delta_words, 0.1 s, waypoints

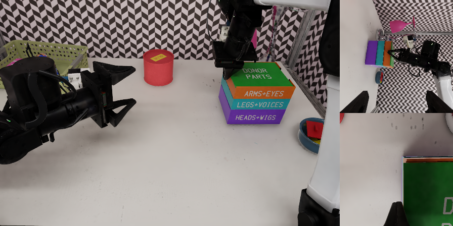R 167 346 573, -2 97 25, 100 0 5, 0. L -76 295 427, 74 7 67, 5 -100 5, 74. Camera 480, 2 65 76, 100 -3 0

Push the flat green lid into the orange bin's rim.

R right 3 up 4 tipaway 0 L right 0 tipaway 0 open 1
